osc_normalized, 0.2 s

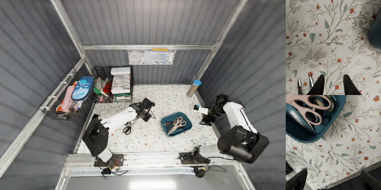R 240 -404 135, 9 15 -98, 84 -54 0, 89. L 288 24 103, 28 -29 -92, -73 -69 0, 31. Camera -51 59 798, 63 -1 -77, -2 -100 -1

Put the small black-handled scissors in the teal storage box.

[0.000, 0.000, 0.000, 0.000, 0.000, 0.000, -1.00, 0.043, 0.316, -0.083, 0.023, 0.007, 0.065, 0.33]
